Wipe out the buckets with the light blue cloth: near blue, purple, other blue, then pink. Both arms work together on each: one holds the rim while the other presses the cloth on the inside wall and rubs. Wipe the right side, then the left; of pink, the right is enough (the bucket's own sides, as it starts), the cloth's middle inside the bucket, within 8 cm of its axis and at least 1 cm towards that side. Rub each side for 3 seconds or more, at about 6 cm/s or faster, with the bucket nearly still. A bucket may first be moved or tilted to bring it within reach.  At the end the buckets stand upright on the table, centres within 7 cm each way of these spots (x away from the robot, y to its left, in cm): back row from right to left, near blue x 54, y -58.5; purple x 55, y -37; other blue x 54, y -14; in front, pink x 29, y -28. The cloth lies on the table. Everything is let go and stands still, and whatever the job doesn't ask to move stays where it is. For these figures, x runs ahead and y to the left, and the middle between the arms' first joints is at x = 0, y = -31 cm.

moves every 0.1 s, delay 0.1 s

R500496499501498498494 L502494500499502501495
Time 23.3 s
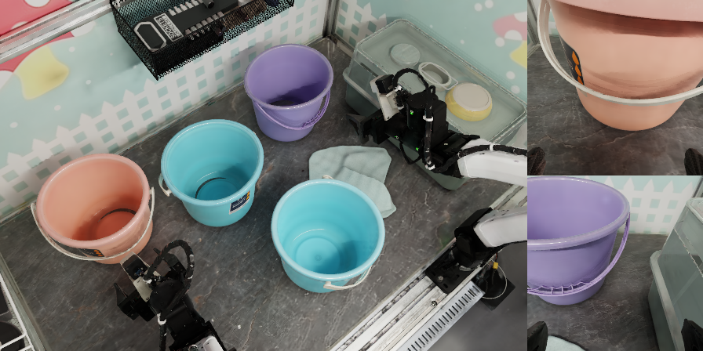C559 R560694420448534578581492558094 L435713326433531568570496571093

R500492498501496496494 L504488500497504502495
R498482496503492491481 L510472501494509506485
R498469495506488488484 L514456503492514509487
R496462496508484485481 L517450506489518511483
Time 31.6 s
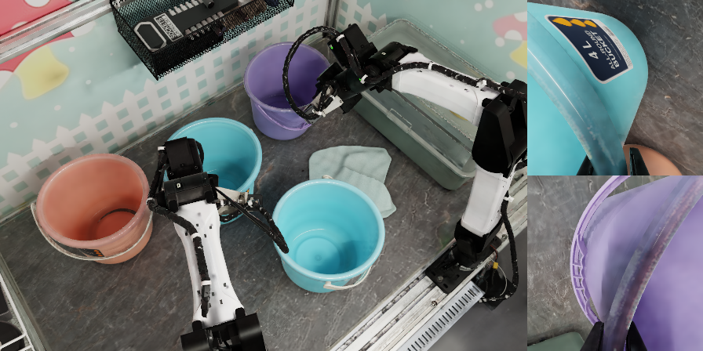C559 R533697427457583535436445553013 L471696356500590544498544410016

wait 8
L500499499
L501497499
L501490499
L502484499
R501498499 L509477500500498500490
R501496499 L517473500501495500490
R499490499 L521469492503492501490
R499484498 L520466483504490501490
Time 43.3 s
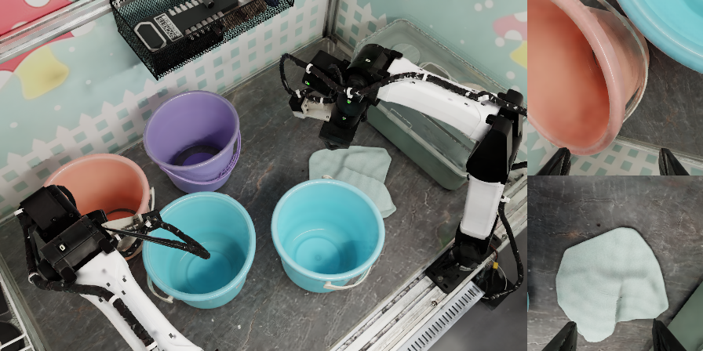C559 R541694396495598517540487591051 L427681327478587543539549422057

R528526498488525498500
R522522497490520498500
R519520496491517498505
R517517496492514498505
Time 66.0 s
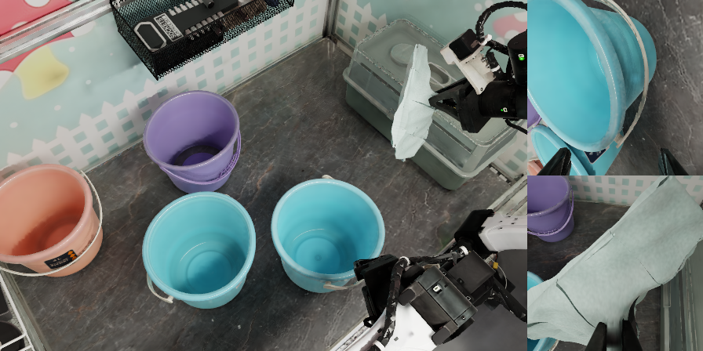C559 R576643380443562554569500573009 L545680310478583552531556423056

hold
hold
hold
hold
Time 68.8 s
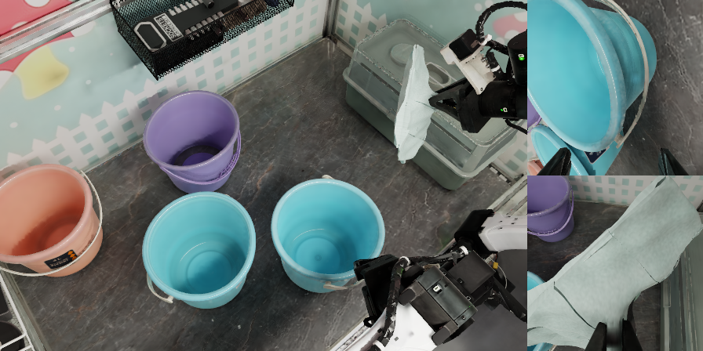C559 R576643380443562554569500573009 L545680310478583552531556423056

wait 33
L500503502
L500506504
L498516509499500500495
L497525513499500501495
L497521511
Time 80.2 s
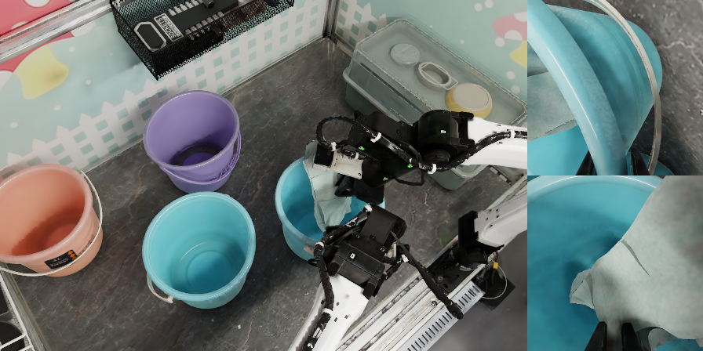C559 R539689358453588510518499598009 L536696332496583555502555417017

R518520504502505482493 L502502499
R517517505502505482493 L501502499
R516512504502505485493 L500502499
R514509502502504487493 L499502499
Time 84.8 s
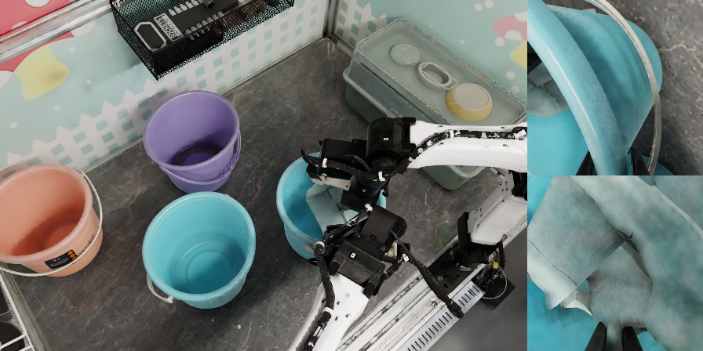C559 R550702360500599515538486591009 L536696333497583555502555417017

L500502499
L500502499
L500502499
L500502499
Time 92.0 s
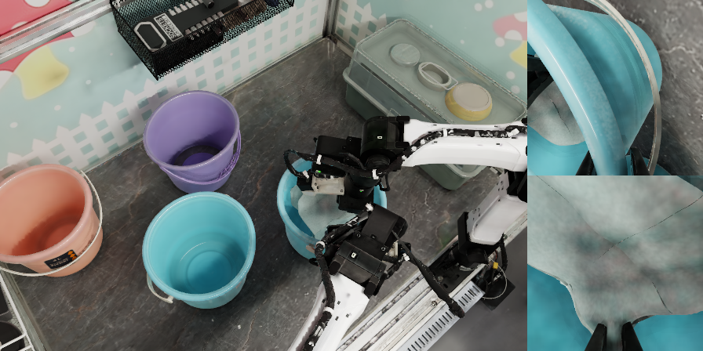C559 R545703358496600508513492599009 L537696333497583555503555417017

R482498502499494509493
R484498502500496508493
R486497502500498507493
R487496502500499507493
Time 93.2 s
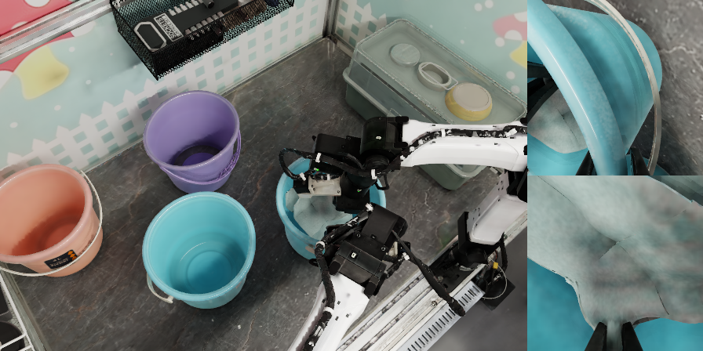C559 R541704358489599506506495600009 L537696333497583555504555417017

R499497500
R502497500
R505498499
R505498499
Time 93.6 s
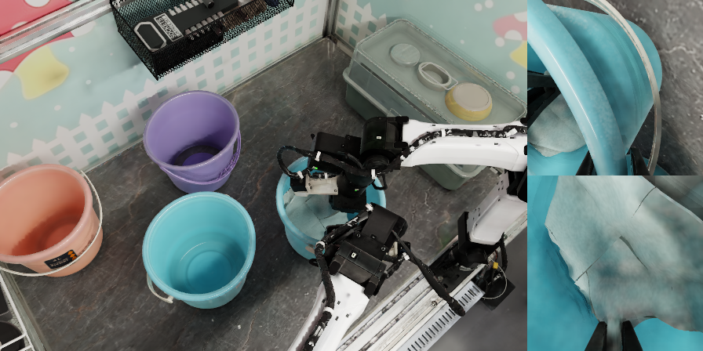C559 R539704359486599507506494600009 L537696333497583555504555417017

R504499499
R504500499
R503501499
R503501500
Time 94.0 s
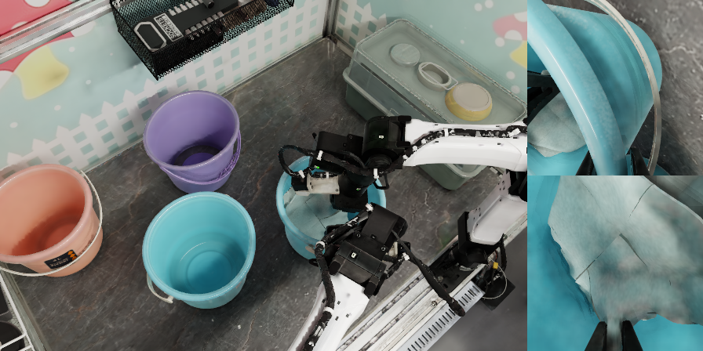C559 R540703358486599507506494600009 L537696333497583555504555417017

R503501500
R502501500
R502501500
hold
R501494489
R500487478
R497475481
R494465489
R489469510
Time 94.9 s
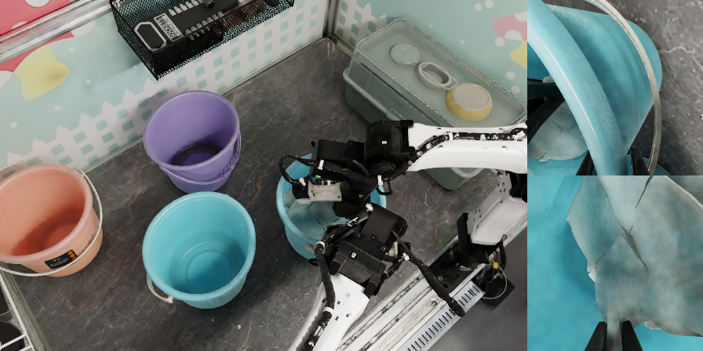C559 R540699353487599506503495600009 L537696333497583555504555417017

R482480523
R485505530
R489522531
R491532517
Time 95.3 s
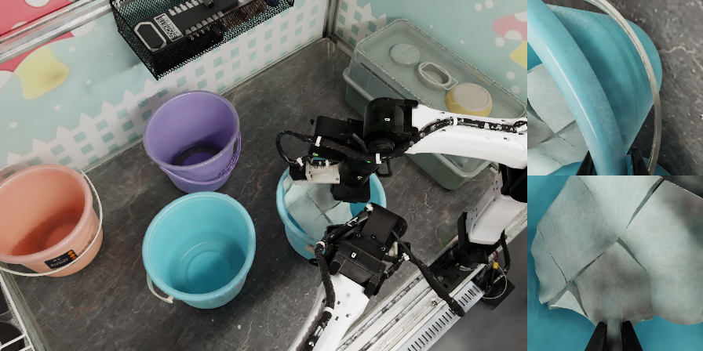C559 R539692359487599506507494600009 L537696333497583555504555417017

R493538503
R498531485
R501516475
R501491474501499504493
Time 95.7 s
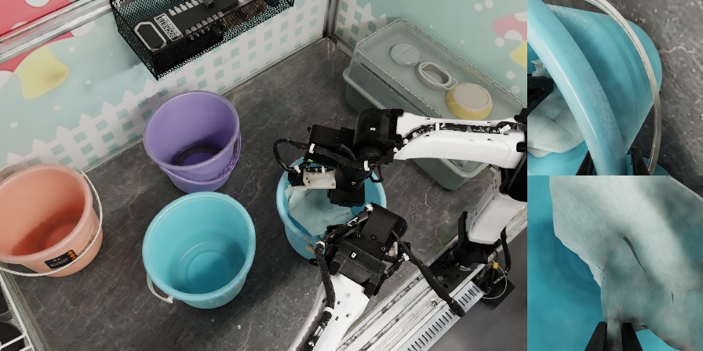C559 R539702361490599506507494600009 L537696333497583555504555417017

R505477478
R497471495500503501493
R488467507500504501493
R484480521500503501493
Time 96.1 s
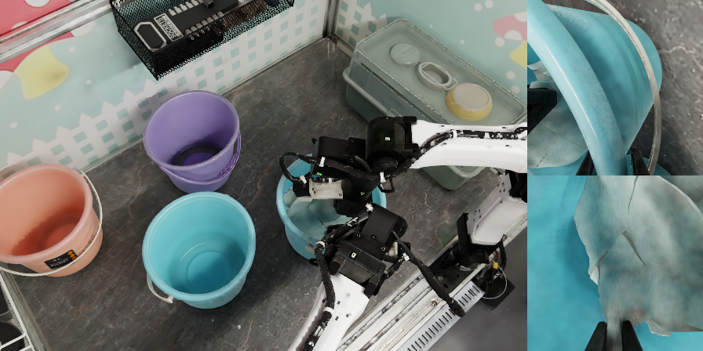C559 R541698353487599506503495600009 L537696333497583555504555417017

R483499530
R488522529
R491532522
R495535501
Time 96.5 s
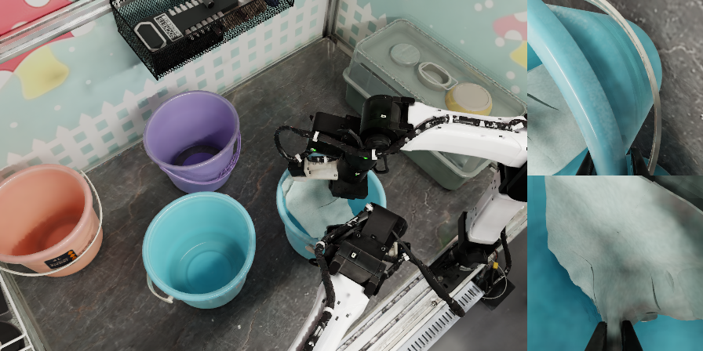C559 R538694361488599507508494600009 L537696333497583555504555417017

R497534486
R500514476500498503493
R503495471501500504493
R501477480501501504493
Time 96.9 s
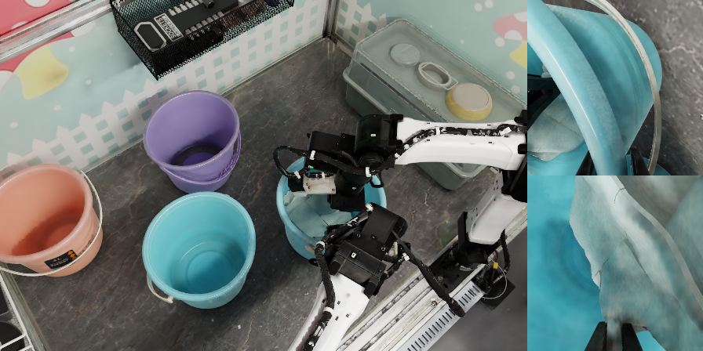C559 R540703357489599506504494600009 L537696333497583555504555417017

R499469489500503502493
R489471508500503501493
R482476519
R483499528
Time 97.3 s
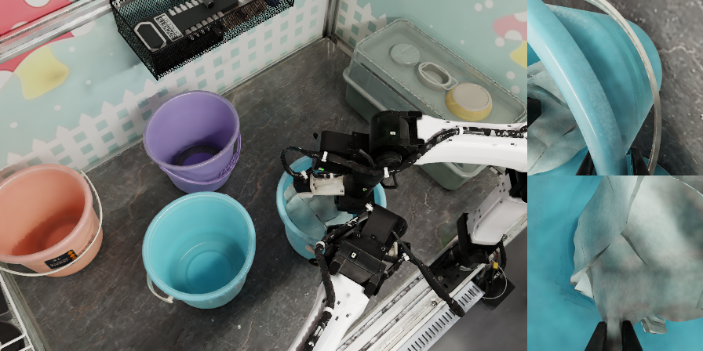C559 R540692353486599506504495600009 L537696333497583555504555417017

R488518532
R492531520
R493539507
R497534488
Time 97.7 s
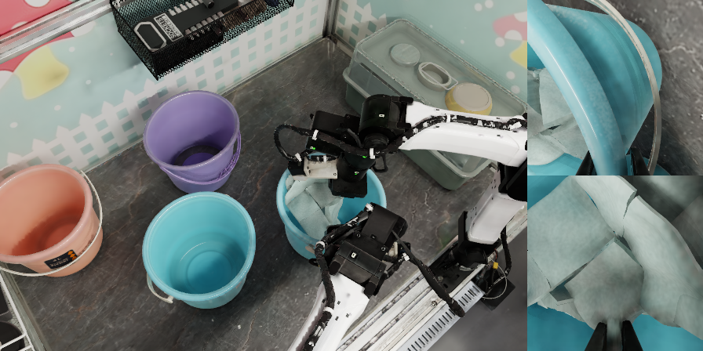C559 R538694362488599507508494600009 L537696333497583555504555417017

R499520477
R500496473501499504493
R503480475501501504493
R498472491500503502493
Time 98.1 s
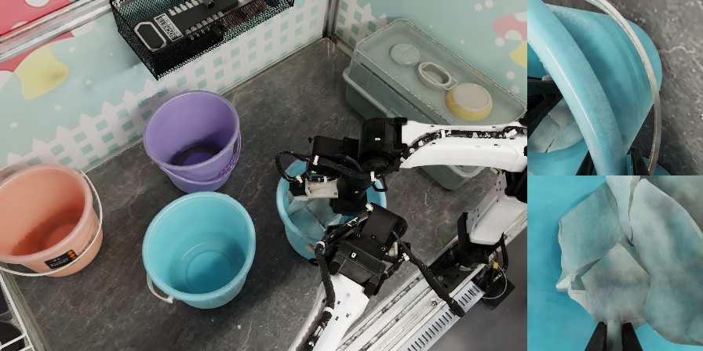C559 R540702356489599506503495600009 L537696333497583555504555417017

R490467504500504501493
R485476520501503501493
R484494530500503499493
R491519530500502497493
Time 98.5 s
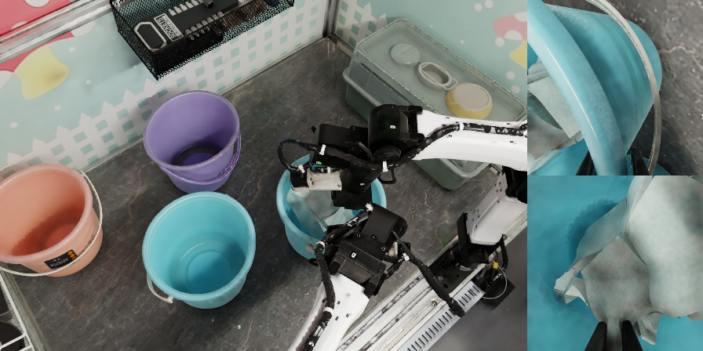C559 R538691355485599506505495600009 L537696333497583555504555417017

R494532525
R494535507
R493535493
R497518480501498503493
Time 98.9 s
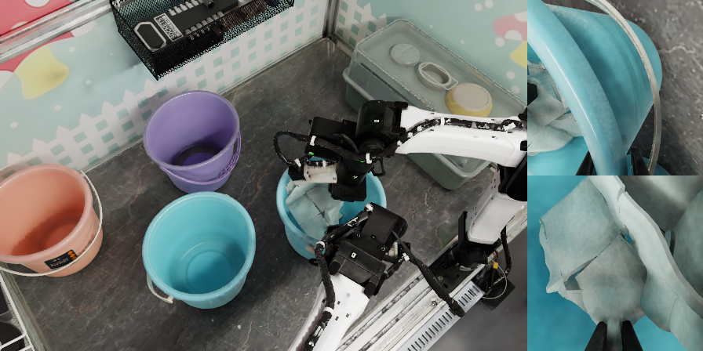C559 R539699361491599506507495600009 L537696333497583555504555417017

R502501472501499504493
R501481478501501504493
R501471487501503503493
R492471505501504501493
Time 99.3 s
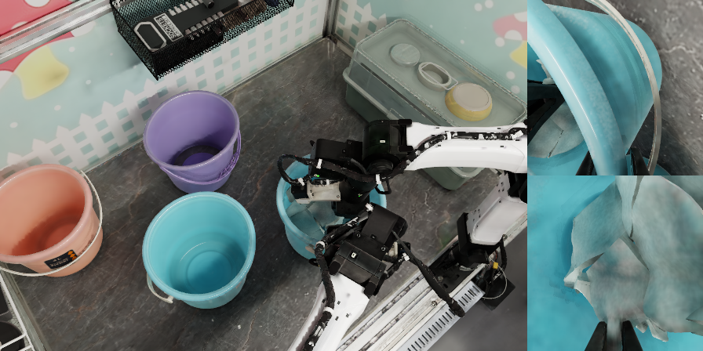C559 R540701353488599505503495600009 L537696333497583555504555417017

R484473518501503501493
R487467518501504508493
R493462515501504514493
R497450508501503521493
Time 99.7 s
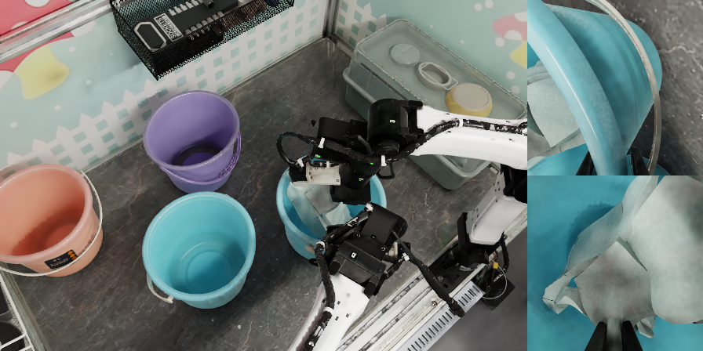C559 R538689356483598506507495600009 L537696333497583555504555417017

R497437506502503527493
R495431505502504530493
R494434505502504530493
R492437505501504529493
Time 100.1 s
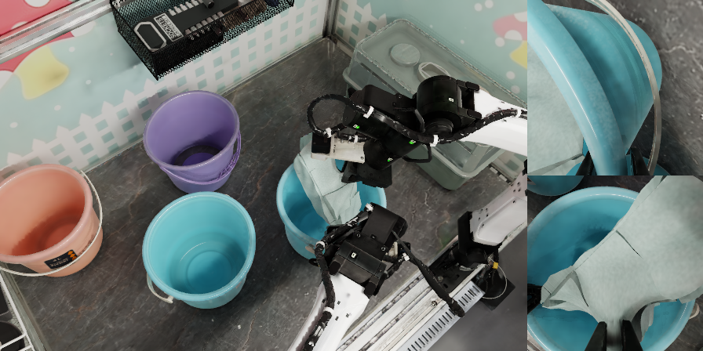C559 R540671357460591510511494599009 L537696333497583555504555417017

R491437505501505529493
R490434505500505530493
R490431505500505532493
R490449505500504524493
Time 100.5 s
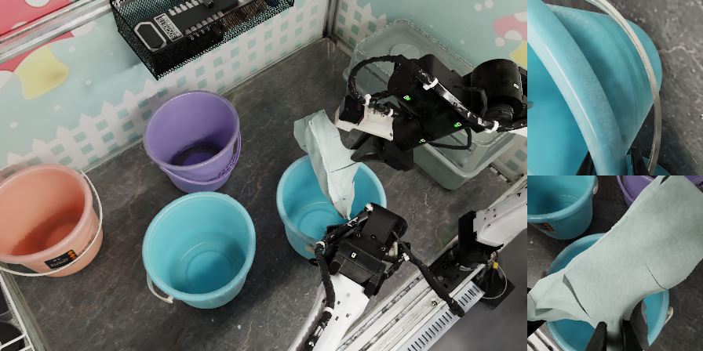C559 R541653358438577513515496599009 L537696333497583555504555417017

R489468504500503516493
R487484503499502509493
R487491504499501506493
R487492504499501505493
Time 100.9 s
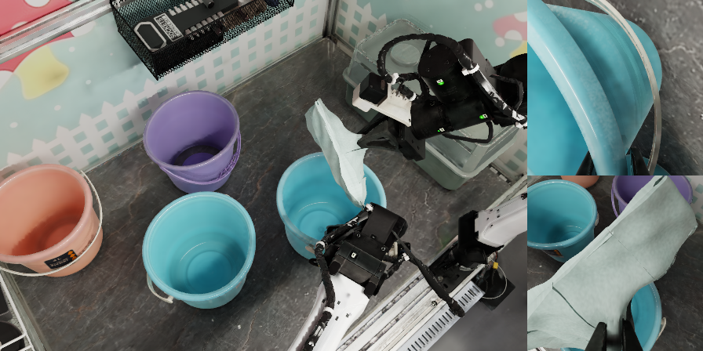C559 R541644358429569514518498598009 L537696333497583555504555417017

R487492504499501505493
R489493503499501505493
R492495502500501503493
R496496501
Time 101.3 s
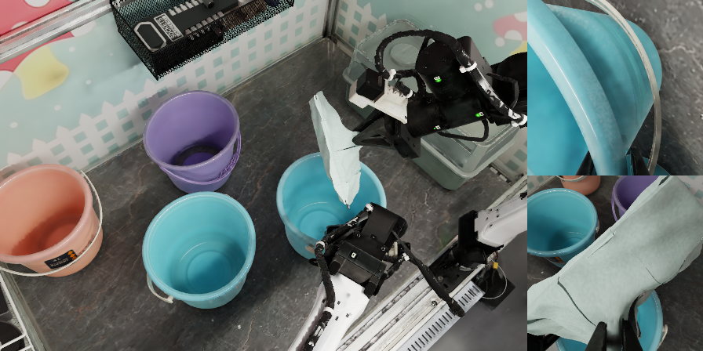C559 R539643359427567514518499598009 L537696333497583555504555417017

R498498501
hold
hold
hold
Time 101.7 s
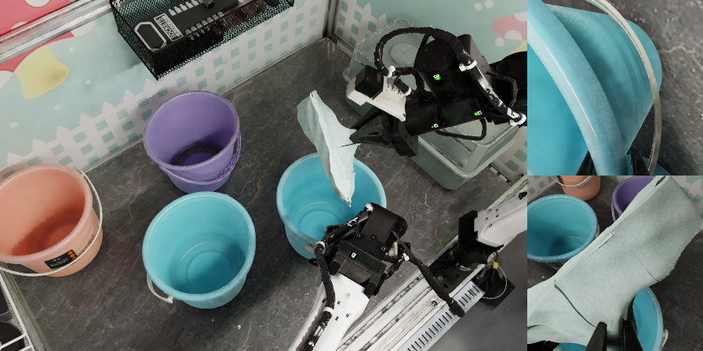C559 R538642359425565515519499598009 L537696333497583555504555417017

hold
hold
hold
hold
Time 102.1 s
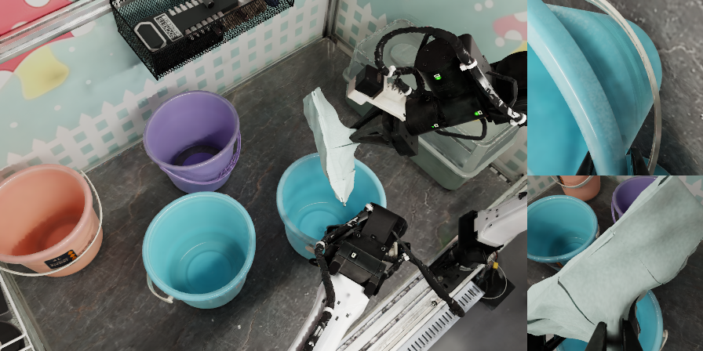C559 R538642359425565515519499598009 L537696333497583555504555417017

hold
R501502500
R501502499
hold
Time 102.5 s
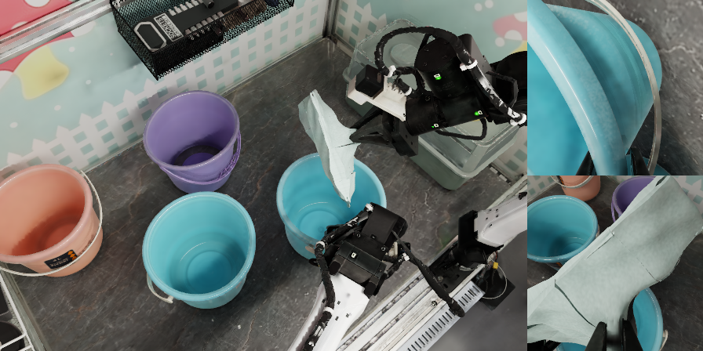C559 R538642359425565515519499598009 L537696333497583555504555417017

hold
R501502501
hold
hold
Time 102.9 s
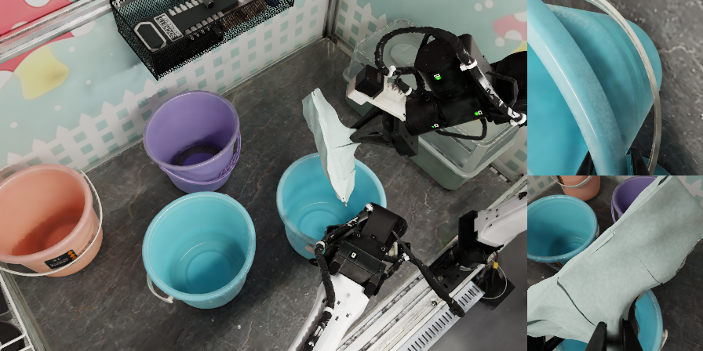C559 R538642359425565515519499598009 L537696333497583555504555417017

hold
hold
hold
hold
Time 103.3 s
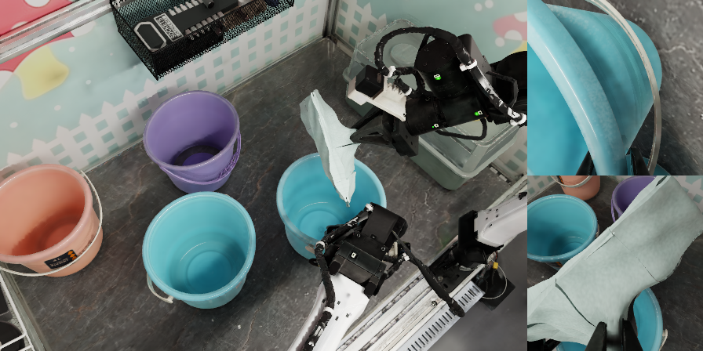C559 R538642359426565515519499598009 L537696333497583555504555417017

hold
hold
hold
hold
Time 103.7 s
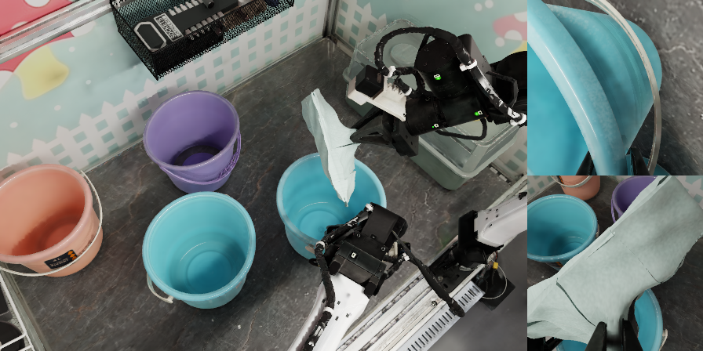C559 R538642359426565515519499598009 L537696333497583555504555417017

hold
hold
hold
hold
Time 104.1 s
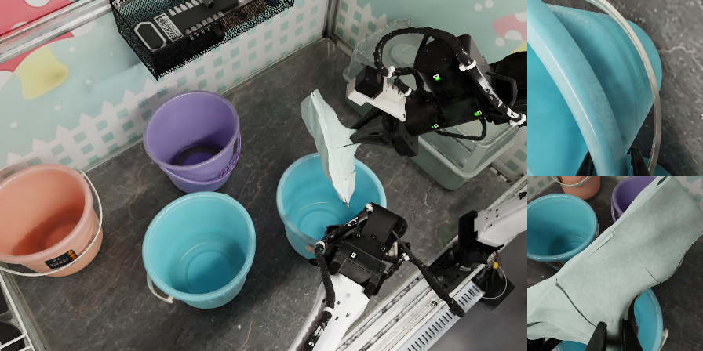C559 R538642359426565515519499598009 L537696333497583555504555417017

hold
hold
hold
hold
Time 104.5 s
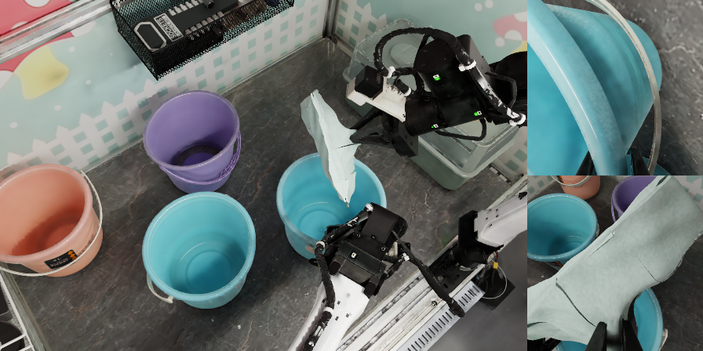C559 R538642359426565515519499598009 L537696333497583555504555417017

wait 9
R505500502500502501493 L501498500
R511500506500504501493 L501496500
R523499513500510502493 L501491501
R534495520501515503493 L501485502
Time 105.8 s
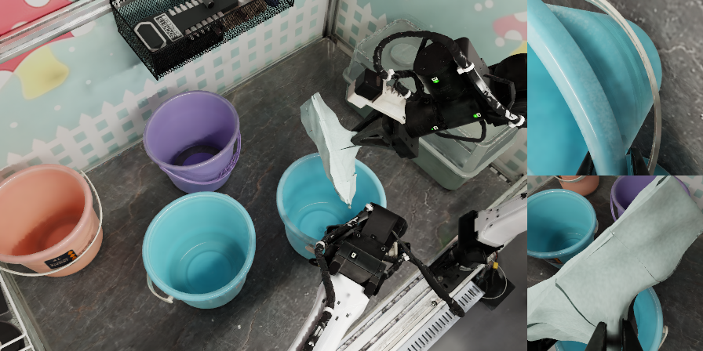C559 R539644360427566516520499598009 L537696333497583555504555417017

R532494518501514503493 L500484502
R534496519500515502493 L499479508
R535499521500517501493 L499474515503501499490
R534503522499517500493 L500472519504502498490
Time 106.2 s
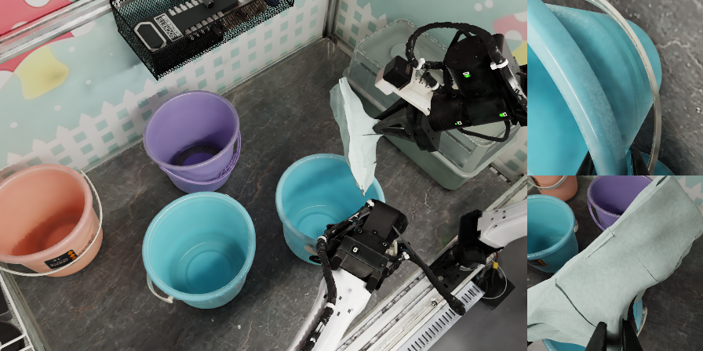C559 R548642364427564525531499595009 L536696332496585552502552415017

R537502521499518501493 L499470526506503498490
R539501522500518501493 L497469533507503497490
R537501520500517501493 L497468536509502497490
R536501519500516501493 L498471545510503496490
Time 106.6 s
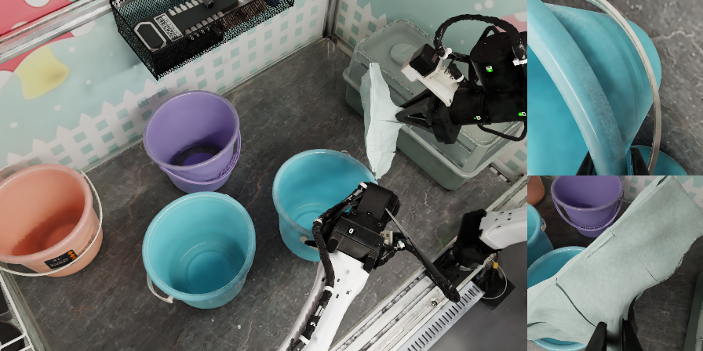C559 R561643373433563540550499586009 L533693336494588547499547412017

R535501519499515501493 L499472552511505495490
R530502517499513501493 L501472553512505494490
R522501510499508501493 L501472556513506494490
R513502504500504500493 L503472557513507494490
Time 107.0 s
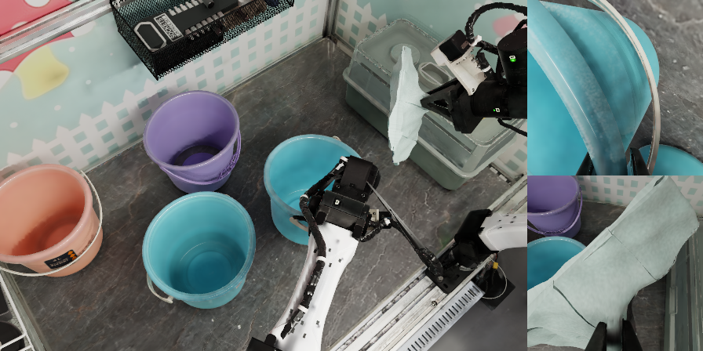C559 R573643380442562552566499575009 L529693347494589545498545411017

R509501502 L503472558513507494490
R505501501 L502472560513508494490
R502500500 L500471559513508495490
R499500498 L501471557513508495490
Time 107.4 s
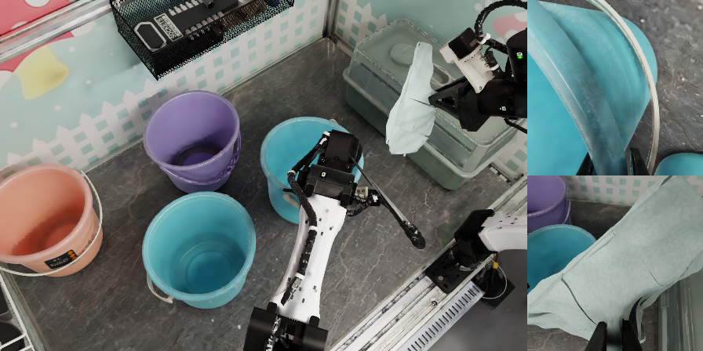C559 R576643381444562555569499572009 L526694360497590544495544410017

R499500498 L500472558513508495490
R499500498 L499472556513508495490
R499499498 L501472549513507495490
L501474543513507496490
